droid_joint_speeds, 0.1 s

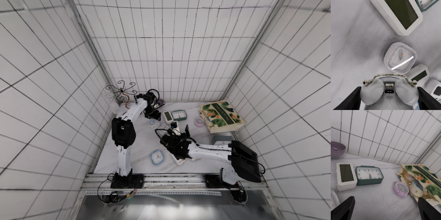R joints 65 99 59 -8 80 24, 299 -48 207, 95 -29 -12, -23 -89 39, 93. L joints -17 123 115 -77 15 6, 406 140 147, 2 -28 -96, -40 -88 26, 76. Camera -54 60 800, 65 0 -76, 0 -100 0

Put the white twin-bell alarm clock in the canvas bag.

[0.06, 0.30, -0.12, 1.08, -0.05, -0.69, 0.00, -0.18, -0.03, -0.05, 0.17, -0.04, -0.55, 0.63]
